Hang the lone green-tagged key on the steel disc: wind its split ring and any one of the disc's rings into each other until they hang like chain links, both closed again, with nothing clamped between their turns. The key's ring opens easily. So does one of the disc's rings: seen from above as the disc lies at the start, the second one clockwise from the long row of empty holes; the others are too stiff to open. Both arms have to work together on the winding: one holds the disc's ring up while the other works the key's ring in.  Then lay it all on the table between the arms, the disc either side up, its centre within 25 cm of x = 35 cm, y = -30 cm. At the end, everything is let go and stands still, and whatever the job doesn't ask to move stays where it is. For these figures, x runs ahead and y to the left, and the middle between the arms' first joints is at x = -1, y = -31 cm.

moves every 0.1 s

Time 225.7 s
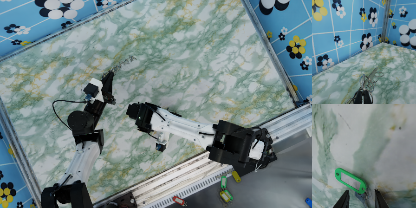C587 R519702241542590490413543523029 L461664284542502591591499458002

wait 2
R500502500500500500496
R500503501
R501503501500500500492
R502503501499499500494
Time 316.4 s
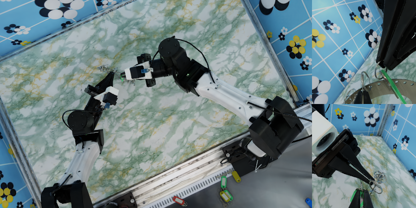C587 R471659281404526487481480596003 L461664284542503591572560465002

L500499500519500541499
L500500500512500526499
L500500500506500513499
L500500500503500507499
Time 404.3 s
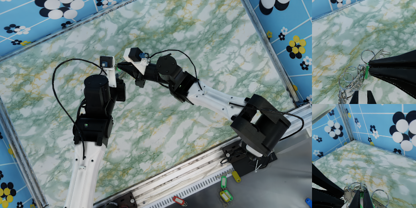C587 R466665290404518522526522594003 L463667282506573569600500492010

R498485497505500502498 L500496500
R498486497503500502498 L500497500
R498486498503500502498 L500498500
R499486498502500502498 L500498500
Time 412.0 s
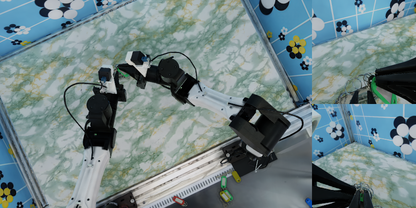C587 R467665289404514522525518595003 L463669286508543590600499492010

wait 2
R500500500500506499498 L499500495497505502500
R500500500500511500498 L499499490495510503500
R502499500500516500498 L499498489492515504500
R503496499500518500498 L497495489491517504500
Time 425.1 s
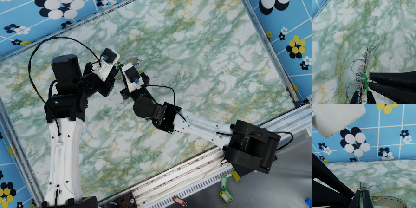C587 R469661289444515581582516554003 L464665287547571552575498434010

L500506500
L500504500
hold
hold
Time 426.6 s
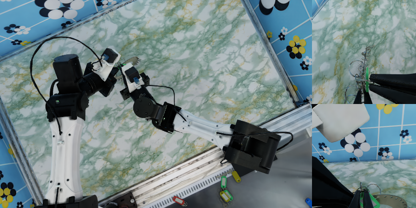C587 R469661289444515581582516554003 L465666287547572551575498434003

hold
hold
hold
hold
hold
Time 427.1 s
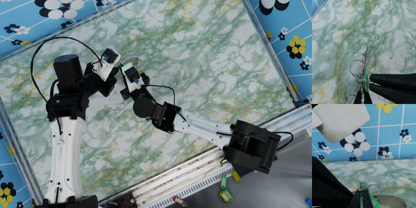C587 R469662289444516581583516554003 L465666287547572551575498434003

hold
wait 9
R501499501495498504498
R502500502490496506498
R503501503485495509498
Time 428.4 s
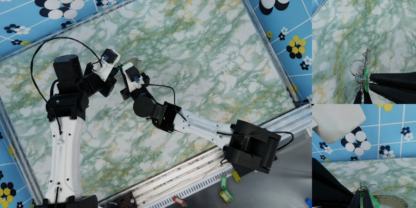C587 R469662289442517580581520555003 L464667287547572551575498434003

R504501502482494510498
R504501501480494511498 L501498500
R505502502479494511498 L501498500
R505502502478495512498 L501498500
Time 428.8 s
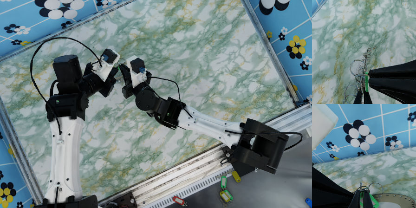C587 R469662290436524573575538554003 L464667287547572551575498434003

R505502501477495512498 L501498500
R504502501476496513498 L502498500
R504503501476496513498 L502498500
R504503501476497514498 L502498500
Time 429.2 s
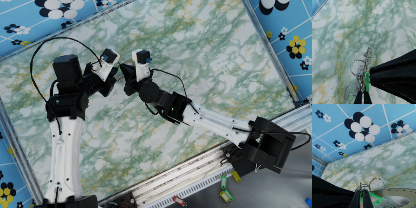C587 R469663290429530564567558547003 L464667287547572551575498434002

R504503502476497514498 L502498500
R505504502475498514498 L502498500
R505504502474499514498 L502498500
R505504502480500510498 L503497499
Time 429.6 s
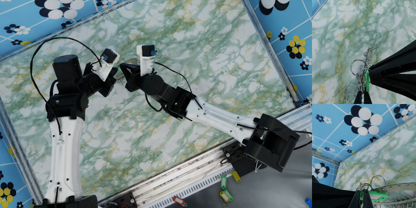C587 R469663290423532556556575534003 L464667287546572552576498435002

R505503501487500506498 L503498500
R505503501492501502498 L503497500
R505503502495501500498 L502497500
R506503502496501499498 L502498500
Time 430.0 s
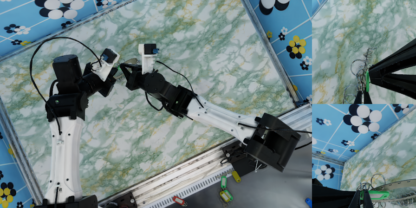C587 R469663290422532554553580528003 L464667287546572551576498435002

R506504503497501499498 L502498500
R505504503 L502499500
R504504502 L502499501
R504504502
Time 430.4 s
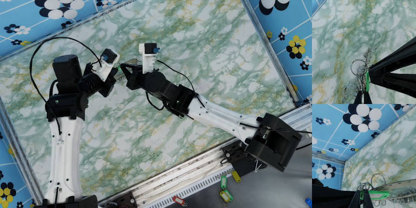C587 R469663290421533552552581527003 L464667287547572551575497434002

R504504502
R503504502
R503504502
R503504502
R503504502
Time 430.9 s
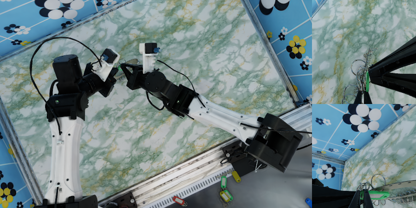C587 R470663290422533552552581527003 L464666287547572551575497434002

R502504502
R502505501
R502505501
R502505501
R502505502499493499498 L500501500500492501498
R501506503498486499498 L501502499500485501498
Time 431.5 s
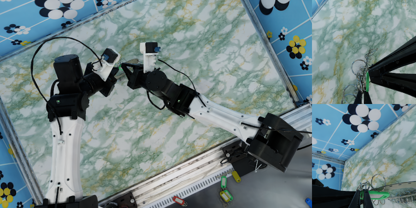C587 R470663291421534550552581527003 L465667287547571552576497436002

R500506503497479499498 L501502498500478501498
R497502502497476500498 L498498497500473501498
R495501501496476500498 L497498497501471500498
R493501502495476499498 L495499498503470500498
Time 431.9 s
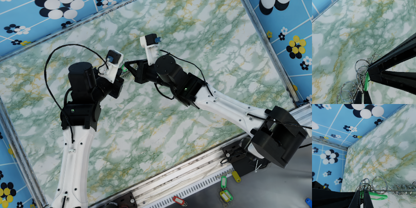C587 R472664291412537531546582532003 L468668286535571562588498453002

R490501502492479499498 L492499499506472500498
R489501503489482500498 L491499500509475501498
R490501502485488500498 L491500501513481501498
R492502502483493500498 L492500502516486501498
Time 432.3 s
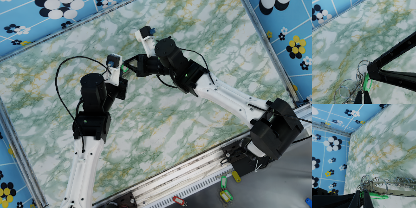C587 R472664292409540513542585530003 L468668286522564574596501471002

R493503502480497500498 L492500502518490502498
R493503503478500500498 L492500503520491502498
R493504503476501500498 L492500504521492503498
R493504503476501500498 L491499504522493503498
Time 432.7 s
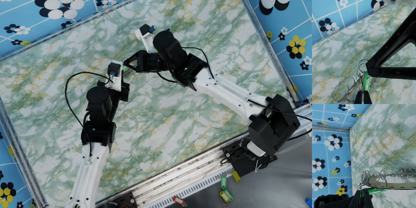C587 R472665292410544505544589513003 L468670286518550585597506476002

R493503503476501501498 L491497504522493502498
R493502503476501501498 L491495505522493502498
R493503504476502500498 L492495506522493502498
R494505504475502499498 L493497507522494502498
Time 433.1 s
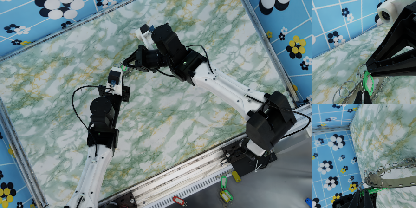C587 R471665292410544497544590493003 L467670287516533593597511480002

R495508503475502499498 L493498506522494502498
R495508502474502499498 L494498504521494503498
R495509500474502499498 L493498503521494503498
R495509499473501499498 L493497503521494503498
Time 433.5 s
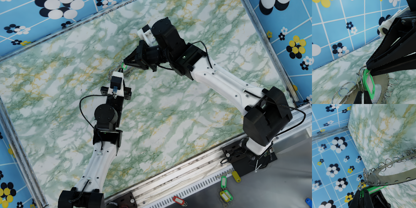C587 R471666293410544492544586474003 L468670289514517598597515483002

R494508497479500499498 L493496501516495502498
R494507496485499499498 L492495500512495502498
R494506495490498499498 L492495498508495501498
R494506495492498500498 L492496499506495501498
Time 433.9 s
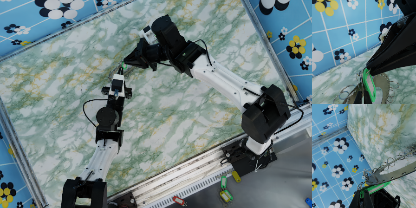C587 R471665294410543489544583465003 L468670289513509599597517485002

R494507495493498499498 L492497499505495501498
R494508495494497499498 L493498499505495501498
R495508496495497499498 L493497499504496501498
R497508496496498499498 L495497499503497500498
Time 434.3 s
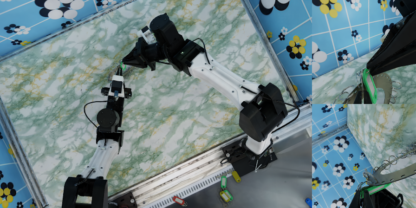C587 R470666294410542486544582463003 L466670289511507599598518488002

R499507496497499499498 L497497499
R500506497 L498496500
R501506499 L498496501
R501506499 L498496501
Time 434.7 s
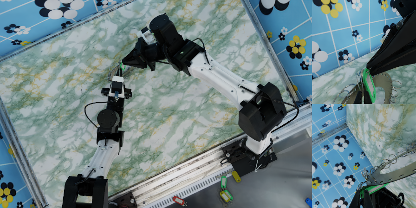C587 R470666293410541485544581462003 L466670289510506599598518489002

R501505499 L498496501
R501505499 L498496501
R501505500 L499496501
R501505499 L499496501
R501505499 L499496501
R501504499 L499496501
R501504500 L499496501
R501504499 L499496501
R501504499 L499496501
R501504499 L499496501
R501504500 L499496501
R501504500 L499496501501500500508
R501504500 L499496501
R501504499 L499496501
R501504499 L500496501
R501504499 L500496501
R501503499 L500496501
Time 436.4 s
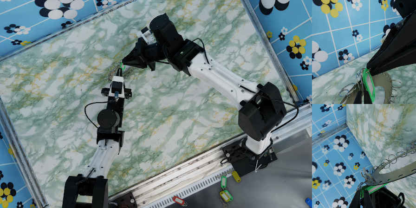C587 R470666293410541485543582462003 L466671289510507599598518489003

R501503499 L500496501
R501503499 L500496501
R501503499 L500496500
R501503499 L500497500
R501503499 L501497500
R501503499 L500497500
R501503499 L500497501
R501503499 L500497501
R501502499 L500497500
L500496501
L500496501
L500496501
R500502500497500499498 L500496500
R500503500495500499498 L500496501
R500504500494501499498 L500496501
R499504499492501499498 L500496500
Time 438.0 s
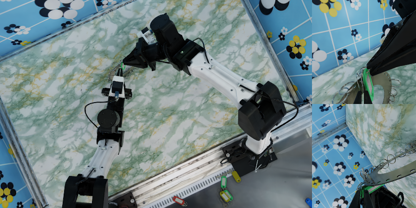C587 R470667294410541484543581461003 L467671289511507599598518488003

R499505499491501498498 L499496500
R499506499490501498498 L499496500
R499505498491501498498 L499496500
R499505498492501498498 L500496500
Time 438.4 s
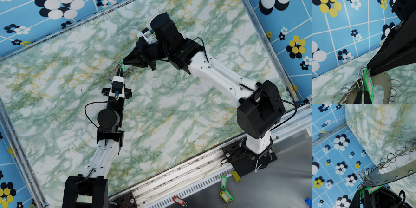C587 R471667294410539483543580458003 L467671289511507599598518488003

R499505498494501498498 L500496500
R499504498495501498498 L500497500
R499505498495501497498 L499496500
R499504498496501498498 L499497500
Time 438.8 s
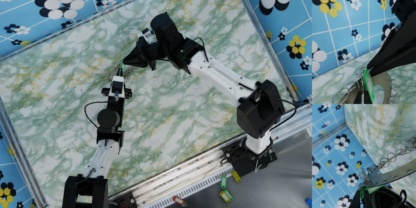C587 R470667294410539482543578455003 L467671289510507599598518488003

R499504498496500498498 L500497500
R500503497 L501497500
R499499498
R499498498 L499502499
